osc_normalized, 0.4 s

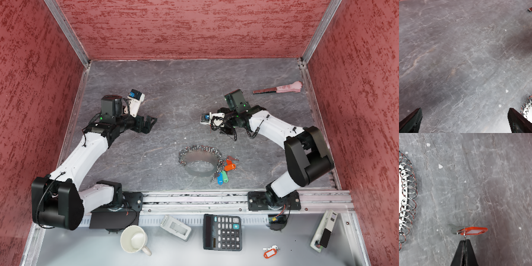R 296 -86 96, 29 52 -81, 95 -5 31, 1. L 306 197 155, 62 -43 -66, -47 -87 13, 92. Camera -189 -20 968, 46 0 -89, -1 -100 -1

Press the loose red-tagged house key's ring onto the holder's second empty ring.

[-0.003, -0.002, -0.001, -0.003, -0.004, 0.000, 1.00, 0.000, 0.000, 0.000, 0.000, 0.000, 0.000, -1.00]
